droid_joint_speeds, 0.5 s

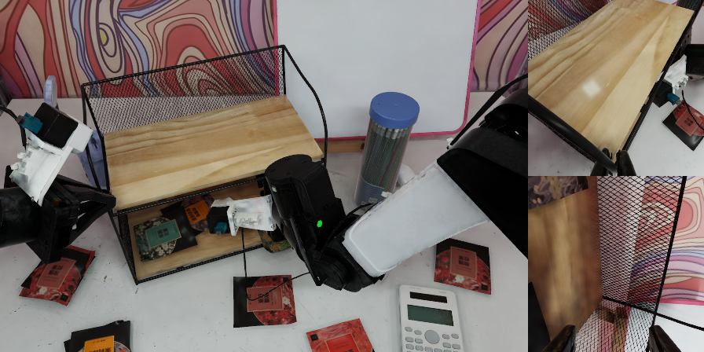R joints 43 116 50 40 23 -80, 406 -14 73, 88 27 -38, 36 12 92, 51. L joints -6 51 33 -18 30 21, 276 189 188, 64 -58 -51, -67 -75 1, 4. Camera -65 -5 572, 70 1 -71, -1 -100 -2

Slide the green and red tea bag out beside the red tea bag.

[-0.02, 0.07, 0.06, -0.04, -0.02, 0.01, 0.45, 0.00, 0.00, 0.00, 0.00, 0.00, 0.00, 0.99]
